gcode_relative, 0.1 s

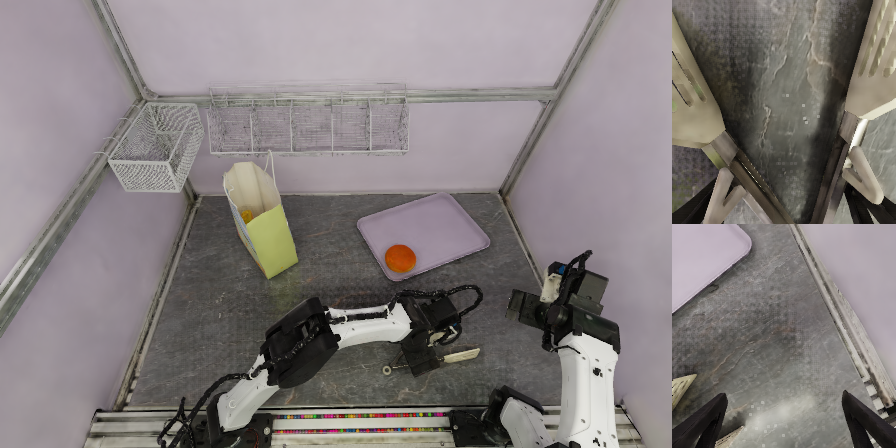R 212 -411 152, 52 -21 -83, -38 -93 0, 96. L 170 -149 17, 6 -23 -97, -96 -29 1, 91. Camera -121 57 881, 64 -1 -77, -2 -100 0

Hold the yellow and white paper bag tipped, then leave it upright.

T2 G91 G1 X3.2 Y11.2 Z19.8 A0.2 B0.8 C2.9 S92.1
